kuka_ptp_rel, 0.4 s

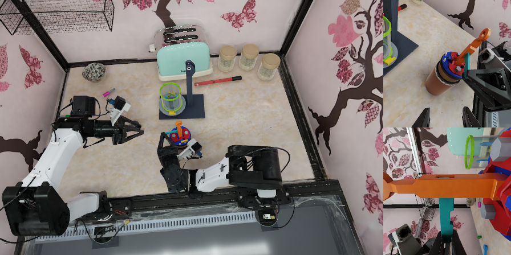R joints 84 106 42 65 72 90, 205 49 194, 98 19 1, 1 1 -100, 11. L joints -2 72 51 -46 63 35, 235 137 211, 12 -90 -42, -84 -32 44, 34. Camera -133 -28 915, 45 -3 -89, -8 -100 -1

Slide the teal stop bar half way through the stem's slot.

R: PTP_REL {A1 -0.51, A2 -1.55, A3 -2.64, A4 1.33, A5 -0.50, A6 0.20}
R: GRIP(8.9)
L: GRIP(35.4)
